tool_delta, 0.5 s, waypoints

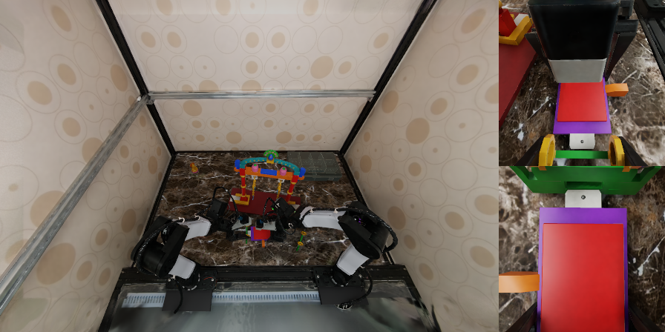R 96 879 317, -49 87 -2, -2 2 100, 67. L -12 839 315, 83 56 1, 1 0 -100, 57. Camera 897, 0 76 65, 100 0 0

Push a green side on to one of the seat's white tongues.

R500500500500500500486 L497499502500499497487
